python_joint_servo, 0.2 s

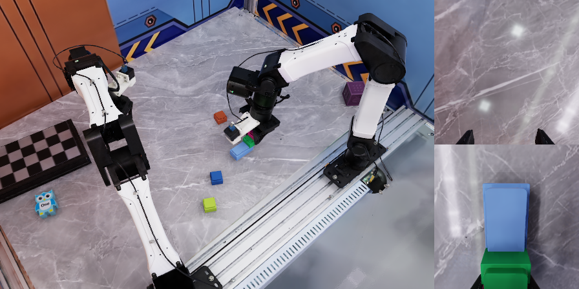R joints 34 95 57 -47 -9 -56, 232 -124 44, -1 16 -99, 100 -1 -1, 31. L joints -13 144 139 -74 17 51, 504 145 93, 12 -31 -94, -91 -42 2, 52. Camera -190 347 892, 45 -36 -82, -63 -78 0
right.servo_j([0.588, 1.667, 0.993, -0.821, -0.150, -0.985])
right.gripper.move(0.031)
left.servo_j([-0.222, 2.507, 2.425, -1.295, 0.289, 0.894])
left.gripper.move(0.052)

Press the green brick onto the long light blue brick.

right.servo_j([0.588, 1.667, 0.994, -0.824, -0.150, -0.985])
right.gripper.move(0.048)
left.servo_j([-0.222, 2.498, 2.420, -1.292, 0.286, 0.895])
